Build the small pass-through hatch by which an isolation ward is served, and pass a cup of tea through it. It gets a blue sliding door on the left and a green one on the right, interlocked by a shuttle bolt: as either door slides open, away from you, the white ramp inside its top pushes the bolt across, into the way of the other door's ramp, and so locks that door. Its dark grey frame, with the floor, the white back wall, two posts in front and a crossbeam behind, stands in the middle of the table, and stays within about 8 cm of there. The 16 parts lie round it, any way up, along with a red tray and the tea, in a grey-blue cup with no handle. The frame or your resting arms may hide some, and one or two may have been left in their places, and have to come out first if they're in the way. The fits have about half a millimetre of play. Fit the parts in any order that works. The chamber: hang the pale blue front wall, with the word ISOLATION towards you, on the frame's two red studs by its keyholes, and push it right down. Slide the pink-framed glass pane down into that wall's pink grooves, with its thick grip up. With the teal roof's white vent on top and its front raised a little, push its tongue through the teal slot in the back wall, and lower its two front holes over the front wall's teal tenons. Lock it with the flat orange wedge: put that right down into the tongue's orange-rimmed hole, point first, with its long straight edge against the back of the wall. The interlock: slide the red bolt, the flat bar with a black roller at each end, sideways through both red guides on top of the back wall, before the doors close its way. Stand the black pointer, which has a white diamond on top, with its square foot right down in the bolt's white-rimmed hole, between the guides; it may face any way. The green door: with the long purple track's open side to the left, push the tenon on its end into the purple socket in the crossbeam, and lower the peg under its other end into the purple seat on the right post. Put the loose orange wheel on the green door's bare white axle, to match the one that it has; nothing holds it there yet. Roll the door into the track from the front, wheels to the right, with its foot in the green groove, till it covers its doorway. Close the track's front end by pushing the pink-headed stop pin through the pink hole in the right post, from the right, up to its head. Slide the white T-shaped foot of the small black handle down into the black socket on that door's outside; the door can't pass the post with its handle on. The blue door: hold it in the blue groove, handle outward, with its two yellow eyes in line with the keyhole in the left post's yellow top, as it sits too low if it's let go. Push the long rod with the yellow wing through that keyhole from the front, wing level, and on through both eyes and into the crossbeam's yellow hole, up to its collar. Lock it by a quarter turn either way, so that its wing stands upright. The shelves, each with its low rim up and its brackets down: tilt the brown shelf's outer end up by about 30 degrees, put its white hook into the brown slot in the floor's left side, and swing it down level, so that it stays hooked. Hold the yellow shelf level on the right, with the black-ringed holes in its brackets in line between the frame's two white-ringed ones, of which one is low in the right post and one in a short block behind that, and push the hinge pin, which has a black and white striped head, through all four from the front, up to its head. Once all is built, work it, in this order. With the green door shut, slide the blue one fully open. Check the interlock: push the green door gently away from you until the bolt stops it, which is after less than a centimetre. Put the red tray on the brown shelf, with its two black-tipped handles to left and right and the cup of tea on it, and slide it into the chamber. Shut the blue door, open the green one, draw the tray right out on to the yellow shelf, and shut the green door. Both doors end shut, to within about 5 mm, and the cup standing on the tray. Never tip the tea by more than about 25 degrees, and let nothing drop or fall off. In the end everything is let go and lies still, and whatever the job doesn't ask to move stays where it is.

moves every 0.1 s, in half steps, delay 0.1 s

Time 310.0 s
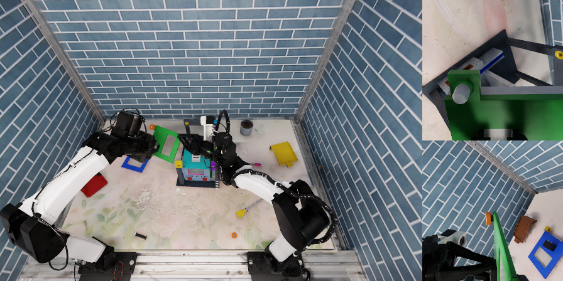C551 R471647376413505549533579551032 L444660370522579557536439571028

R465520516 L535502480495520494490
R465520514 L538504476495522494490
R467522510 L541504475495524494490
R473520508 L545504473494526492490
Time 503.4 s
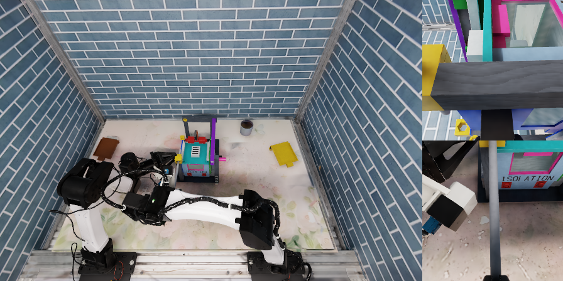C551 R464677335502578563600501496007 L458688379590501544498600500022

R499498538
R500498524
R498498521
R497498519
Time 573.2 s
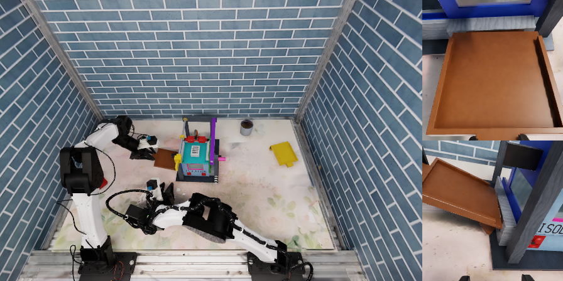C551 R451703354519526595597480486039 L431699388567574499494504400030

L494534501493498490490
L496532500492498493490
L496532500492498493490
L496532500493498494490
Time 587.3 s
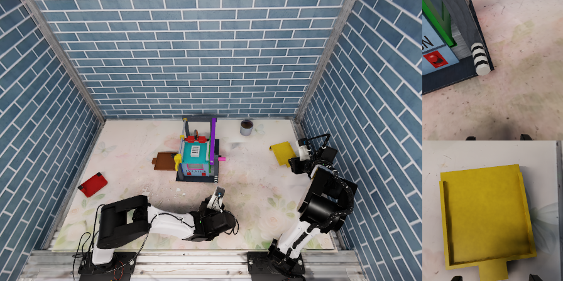C551 R595702385488572568599501516050 L501711340514544589594521475034

L502478514525478473500
L502478514525478473500
L500478515524478476500
L498476521524478476500
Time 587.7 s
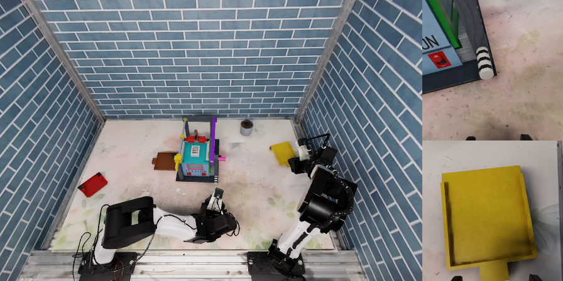C551 R595702385488572568599501516050 L502712341511539591597517481034

L497474523523478474500
L501474526524478471500
L500472529524478471500
L500474524521480478500
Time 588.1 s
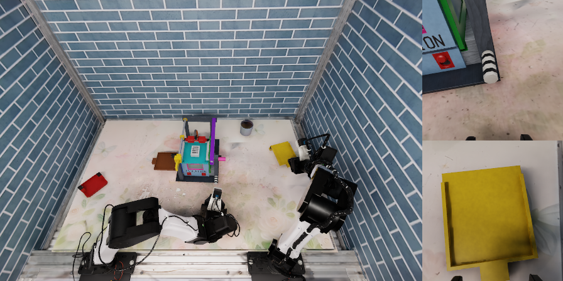C551 R595702385488572568599501516050 L502713342509532594598511487034

L501472526519482478500
L501470530517482479500
L502470534517484479500
L502470534517484479500
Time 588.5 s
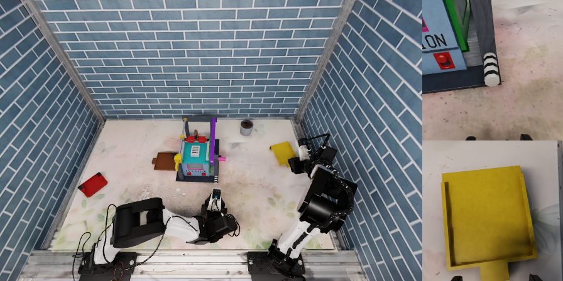C551 R595702385488572568599501516050 L502713344508530595599507490034

L502470528516486482500
L501470522515486484500
L501470517514488487500
L498470516513488490500
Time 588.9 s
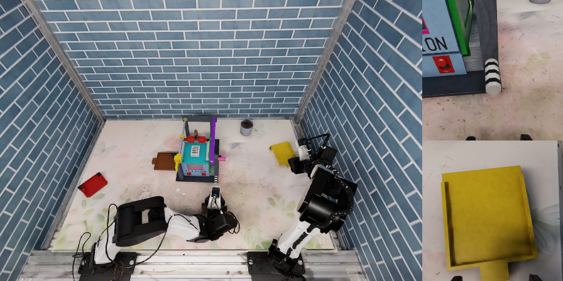C551 R595702385488572568599501516050 L502713345508529595599505491034

L498472516513488490500
L498472516513488490500
L498476514511490491500
L498482510506492495500
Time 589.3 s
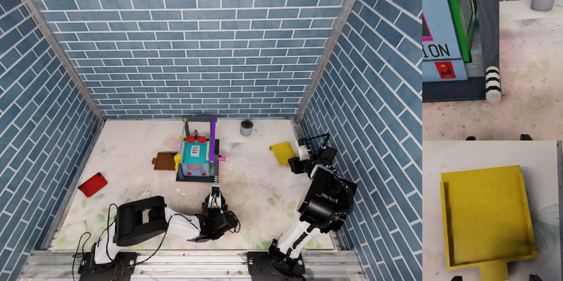C551 R595702385489572568599500516050 L502710347505524597600501494034

L498490505504496498500
hold
hold
L499504498
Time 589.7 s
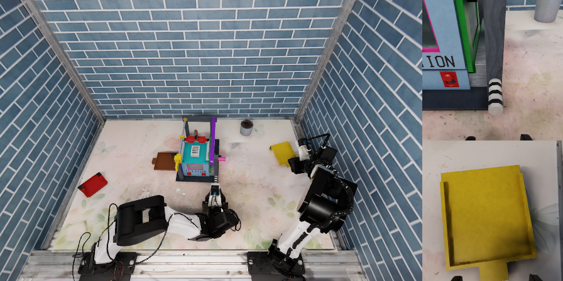C551 R595703385489572568599501516050 L502709348504523597600501496034

L499506498
L499504498
L499504498
L499504498
L499504498
L499504498
L499504498
R503516501500496500500 L499510512
R503532503500494500500 L500514524
R502548504500490500500 L501518537
R499554507502486499500 L504518542
R499536507504486498500 L511508530
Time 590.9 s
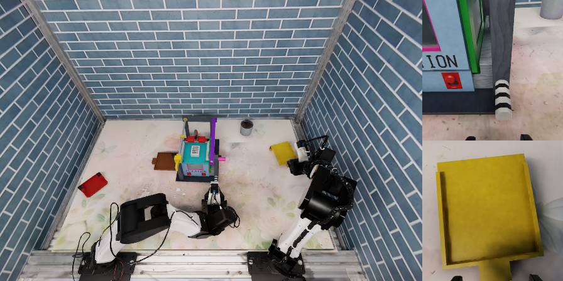C551 R595710385486574565598503519050 L500713353501524597600504498034

R502524510507488497500 L517498528499504494500
R503514512509488496500 L520492526501506493500
R504512509507490497500 L521490523501504493500
R501514508506492499500 L518490525501504493500
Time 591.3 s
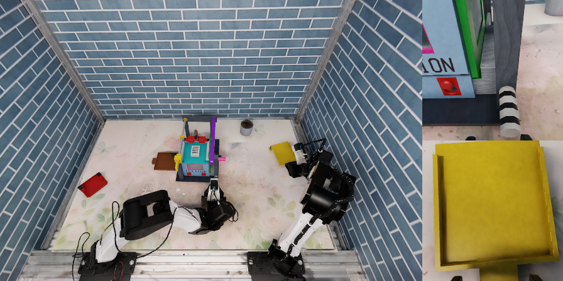C551 R594713385484574565598502522050 L500713356501524597600504498034

R501512508506492499500 L519492522501504493500
R500512511506492499500 L518490520501504493500
R501510508506494499500 L516490517501504493500
R501510508506494499500 L516490517501504493500
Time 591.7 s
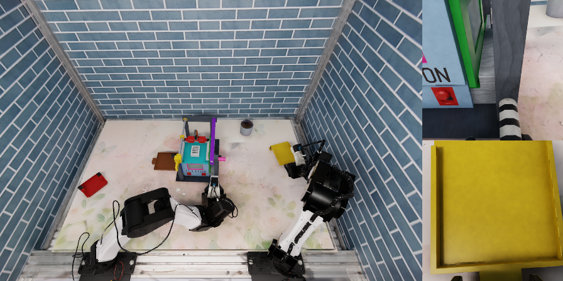C551 R594715386483574565597502523050 L501714359501524597600504498034

R500510511506494499500 L516490517501504493500
R500512509504492500500 L518490516501504493500
R499510507504494500500 L517490512501504493500
R501502506505494498500 L517490508501504493500
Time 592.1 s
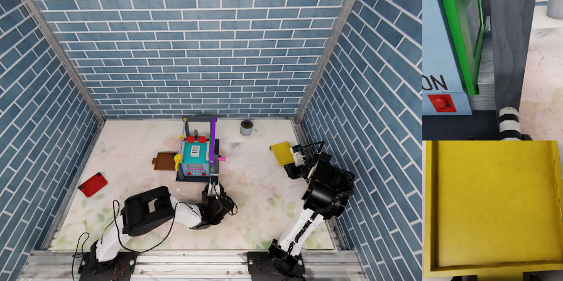C551 R594717386482574565597502524050 L501714361501524597600504497034

R501496508505494498500 L515490504501504493500
R501498506505494498500 L515492504501504493500
R501498506506494499500 L515492504501504493500
R501498506504496500500 L512492503501502493500
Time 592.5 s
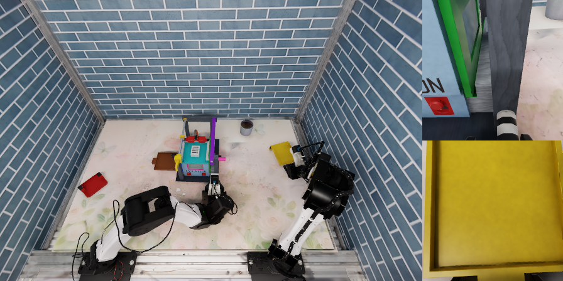C551 R594717386482573566597501526050 L502713361503524597600503496034

R502498505 L508494503
R503498503 L503496503
R506496504 L501500502
R506496504
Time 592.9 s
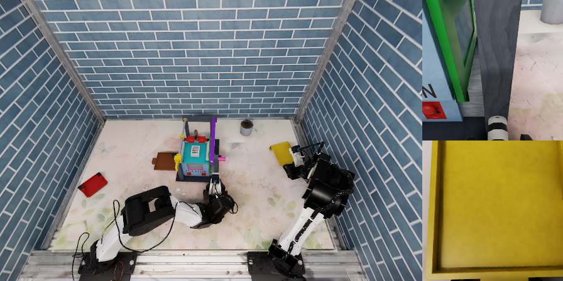C551 R594717386481573566596501527050 L503712361504523597600501496034

R504496505
R503498503
hold
hold
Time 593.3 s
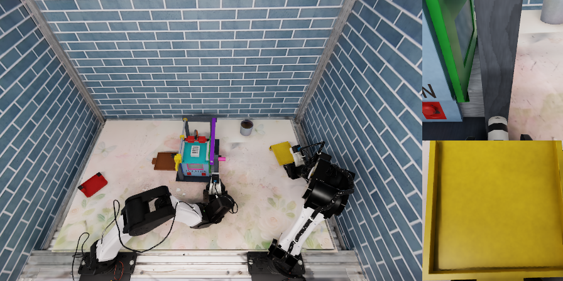C551 R594717387481572566596501527050 L503713361504523597600501496034

hold
R500500500500500500460 L499500498500500500465
R500500500500500500460 L499500498501500502465
R500500500500500500468 L499500498499500503487
R499502498498500501471 L499500498501500502487
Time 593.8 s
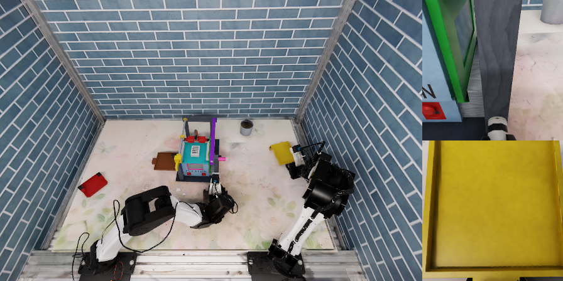C551 R594717387481572567596501527029 L503713361504523597600501496013

R499500498500500500471 L499500498500500500487
R499500498500500500471
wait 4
L500500491500500500508
L503500483
L501500478
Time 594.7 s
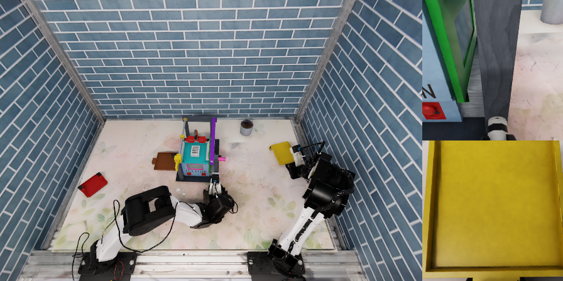C551 R594717387481572567596501527029 L503713361504523597600500496014

L497502475
L497502469
L496502462
L494502457
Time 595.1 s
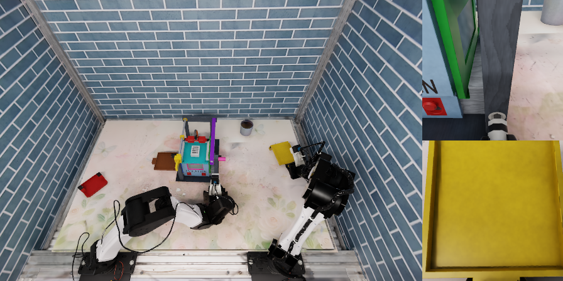C551 R594717387481572567596501527029 L503713359502522598600499498014

L495500456
L495500465497504503500
L494500468495504504500
L495500469495504504500
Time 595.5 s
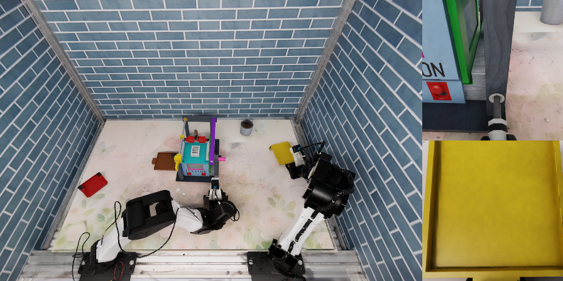C551 R594717387481572567596501527029 L503713356502521598600499498014

L494500468496504506500
L495500465496504506500
L495498465496504506500
L494498468496504506500
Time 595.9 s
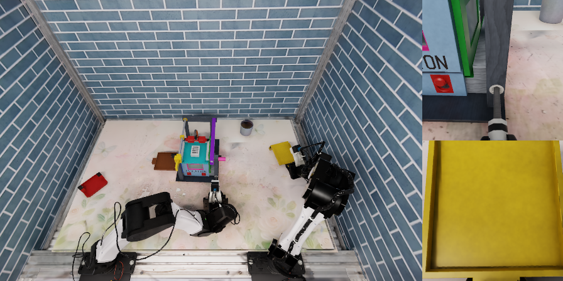C551 R594717387481572567596500527029 L503713353502521598600499498014

L495498474496504506500
L495498478495504504500
L494498483495504504500
L495498485495504504500
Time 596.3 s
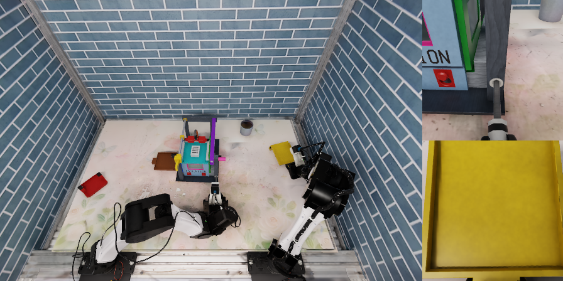C551 R594717387481572567596500527029 L503713351502522598600499498014

L495498485496504506500
L495498485496504506500
L494500487498504505500
L498498495
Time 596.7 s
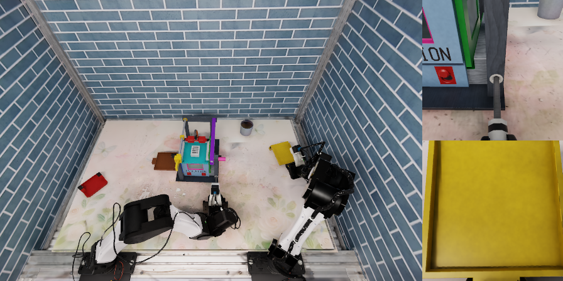C551 R594717387481572567596500527029 L502713349503523597600501496014

hold
L499498503
L499498503
L499498503
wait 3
L500498491
L500498480498500501500
L498498470
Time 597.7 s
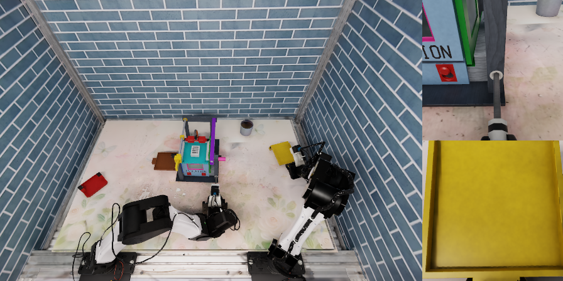C551 R594717387481572567596501527029 L502713348504523597600501496014

L496500462
L497500460
L497498460
L497498460498498496500
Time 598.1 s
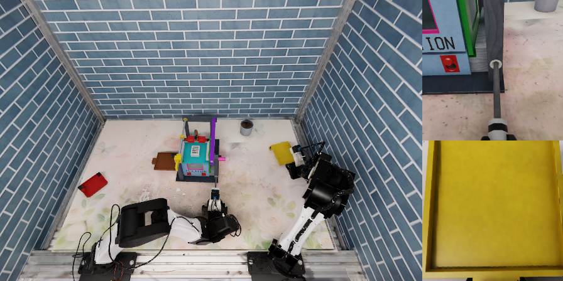C551 R594717387481572567596501527029 L502713343504524597600503495014

L498496461
L498496472
L498496477
L500494480
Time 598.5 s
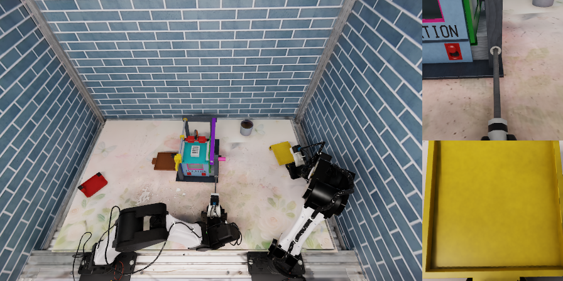C551 R594717387481572567596501527029 L501714338505526596600502495014

L500492480
L501490478
L501490478
L502490475
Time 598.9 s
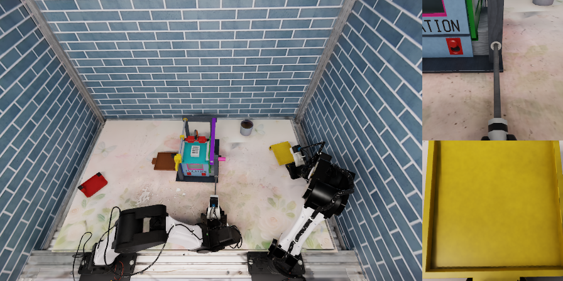C551 R594717387481572567596501527029 L501714336504527596600501495014

L502490475
L501488482
L501486493
L504484500505496496500
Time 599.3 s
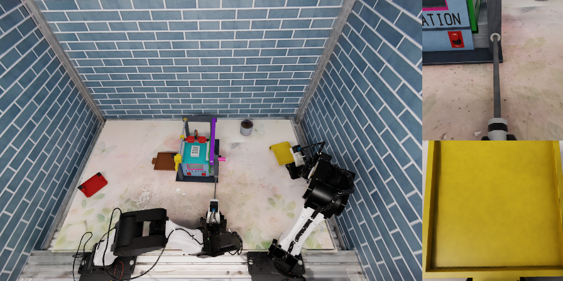C551 R594717387481572567596501527029 L501714332505527596600503494014

L505484502505496496500
L505484502505496496500
L503486503505496496500
L503486503505498496500
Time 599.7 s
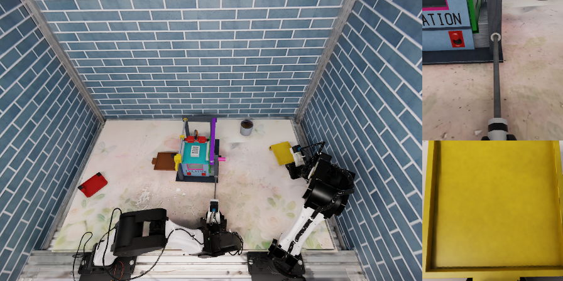C551 R594717387481572567596501527029 L501714332504528596600503495014

L503488503505498496500
L503488503505498496500
L503488503505498498500
L503488501505498498500
L501490502
L501490502
L501490502
L501490502
L501492502
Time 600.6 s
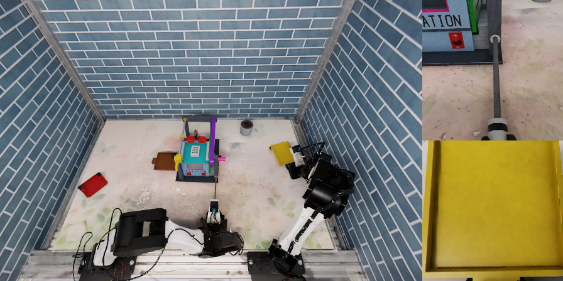C551 R594717387481572567596501527029 L501713332504527596600502495014

L501494502
hold
hold
hold
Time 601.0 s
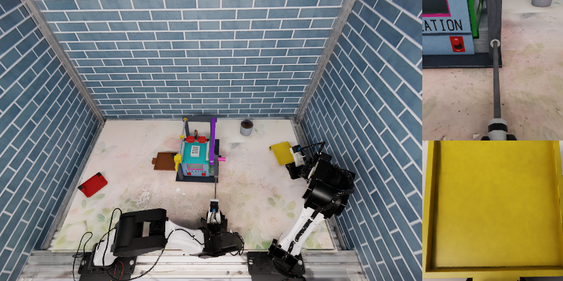C551 R594717387481572567596501527029 L501712332504525597600501496014

hold
hold
L500504500
L499506498
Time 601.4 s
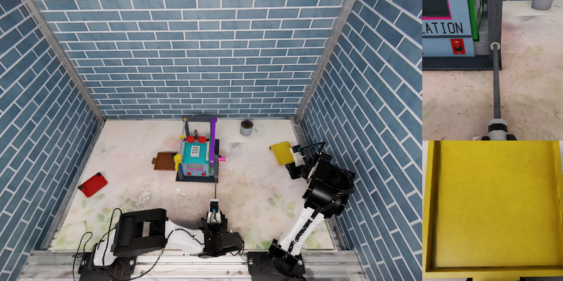C551 R594717387481572567596501527029 L502712333504524597600500496014

L499506498
R498488501 L499506498
R498476501 L499506498
R490450502 L499506498
R485426505 L499506498
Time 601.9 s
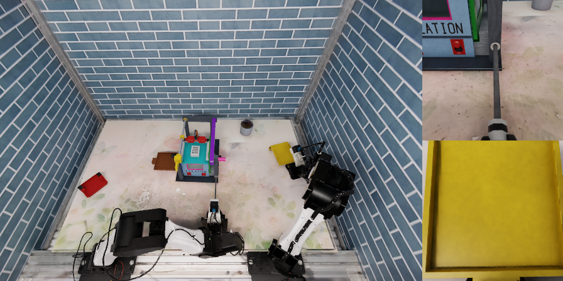C551 R593716385480573565596503527029 L502712333504524597600500496014

R473400512503496497490 L499506498
R463382519504490494490 L499506498
R452396526500478489490 L499506498
R449416528496470486490 L500506500
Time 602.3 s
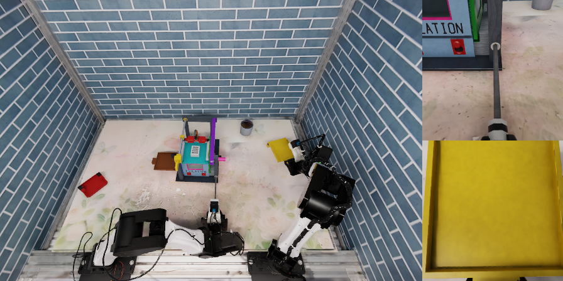C551 R587702386478574563595501532029 L501712333503524597600501496014

R448450521492462486490 L500506500
R449472514487458486490 L499506498
R452486511487454486490 L499506498
R454500510487452486490 L499506498
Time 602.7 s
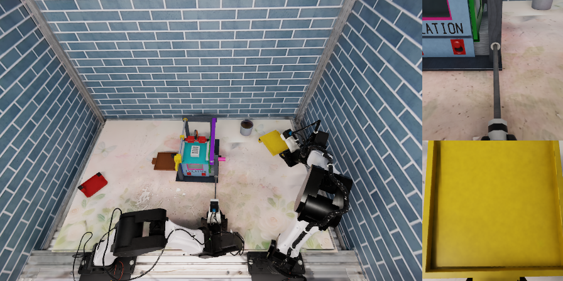C551 R579693389472578555587496550029 L501712333503524597600501496014

R454512505486450489490 L500506500
R452512502486448489490 L499506498
R454508501489448490490 L499504498
R453506499491448491490 L499504498
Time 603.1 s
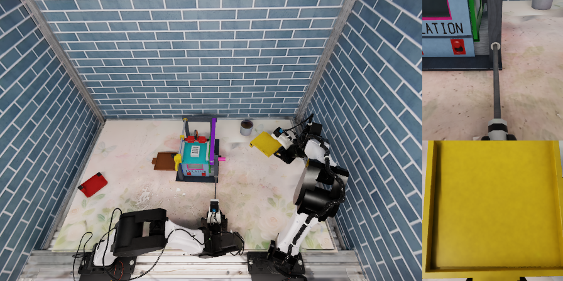C551 R572694389464584541571496570029 L501712333503524597600501496014

R456506496490448493490 L500504500
R455508494491446495490 L500504500
R456508489490446498490 L499504498
R451508485491446500490 L499504498
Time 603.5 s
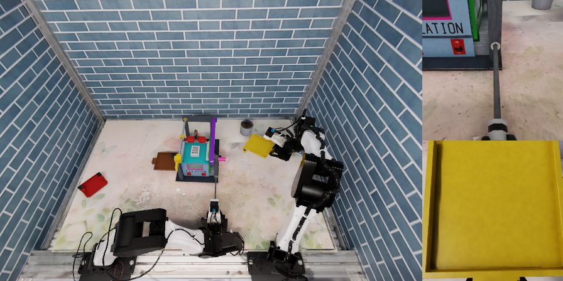C551 R565693389459587527548495588030 L501712333503524597600501496014

R447508480492446501490 L500504500
R444506479491446504490 L500504500
R430510477492446506490 L500504500
R419512477491448509490 L499504498
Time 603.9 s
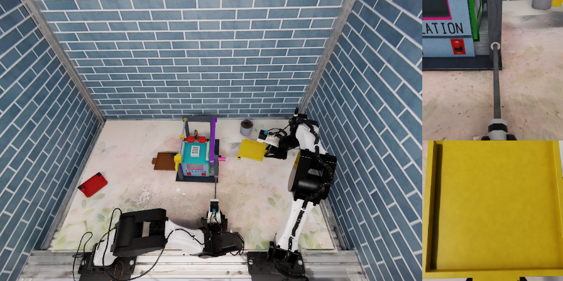C551 R558693387455588515527497596030 L501712332503524597600501496014

R436512481493462508490 L500504500
R440512488493474508490 L500504500
R447512493494484507490 L500504500
R451512498494490507490 L499504498
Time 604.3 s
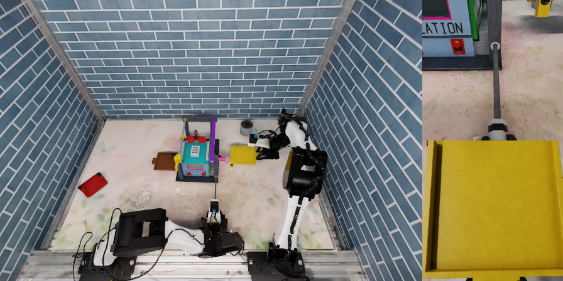C551 R548695384452588505509499600029 L501712332504524597600501496014

R452516500494494507490 L499504498
R456518500494496507490
R463518501494500507490
R471514504496502506490
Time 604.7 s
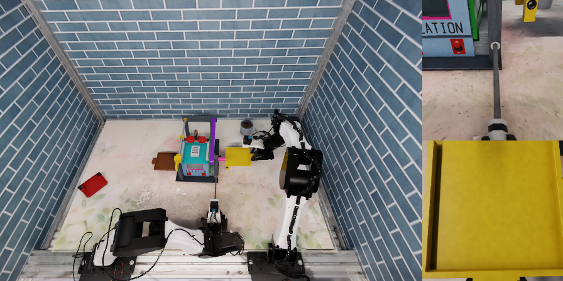C551 R543696383452588502505500600029 L501712332504525597600501496014

R475512507496504506490
R475510507497504508490
R472508506497504508490
R471508504497504508490
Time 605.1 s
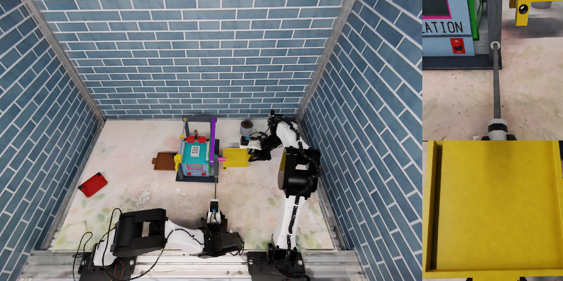C551 R541697383452588502505501600029 L501712332504525597600501496014

R474504505499504507490
R480500505499504507490
R485496507499502507490
R487494506499502507490
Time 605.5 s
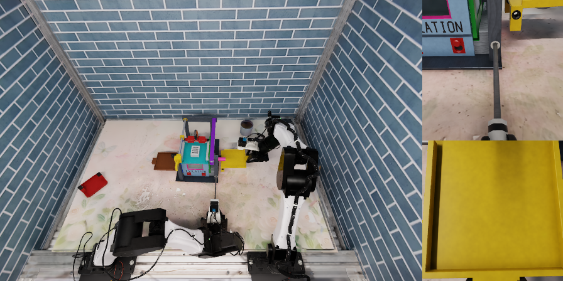C551 R539699383452588501505502600029 L501712332504525597600501496014

R487494506499502507490
R487494506499502507490
R487494506501502506490
R492496506
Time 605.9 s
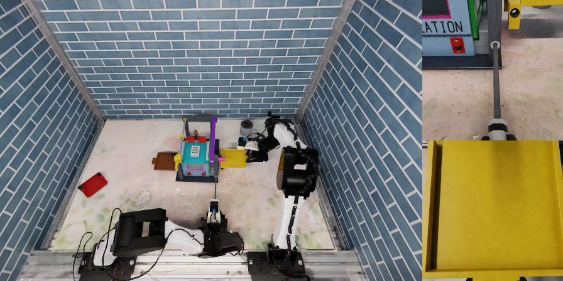C551 R538698383450587501506502600029 L501712332504525597600501496014

R494496507
R498498505
R501500506
hold
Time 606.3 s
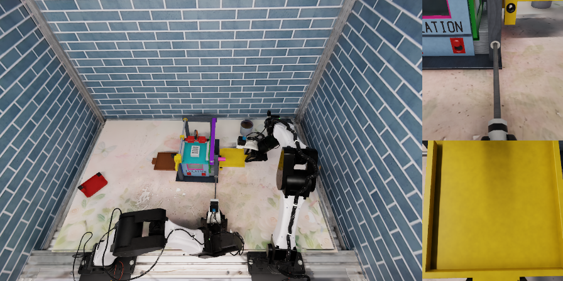C551 R537698383449586502506502600030 L501712332504525597600501496014

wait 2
R502504499
R502504499
R502504499
R502504499
R502504499
hold
R501504497
R501504497
R501504497
R501504497
R494504496
R485506496
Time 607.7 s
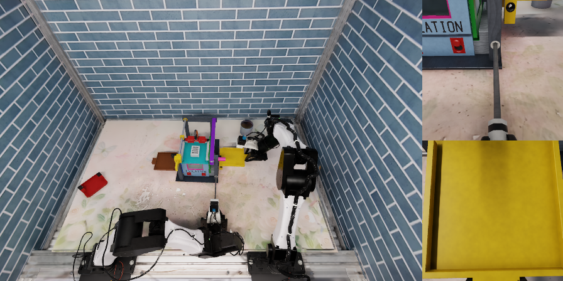C551 R537698384449586503506501600030 L501712332504525597600501496014

R478506495
R474508492
R478506490
R482504490
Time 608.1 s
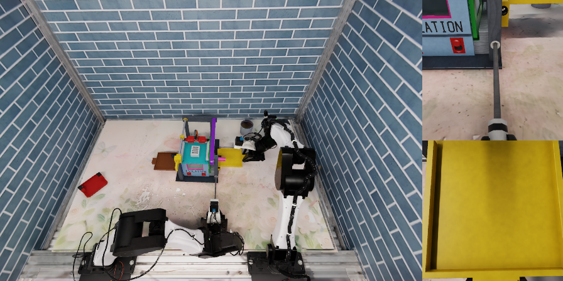C551 R534699384449586501505501600030 L501712332504525597600501496014

R489500490
R492496488
R495494489
R497492488
